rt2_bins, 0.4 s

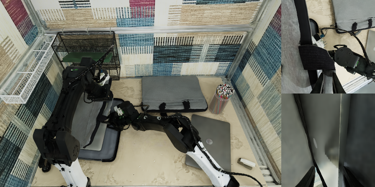R 359 250 42, 8 91 -41, -9 -40 -91, 46. L 375 200 248, 24 -38 -89, -21 -92 33, 16. Camera -124 40 876, 64 1 -77, -1 -100 -3

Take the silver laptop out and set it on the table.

0 129 137 127 139 128 128 135 128 125 124 131 128 128 255
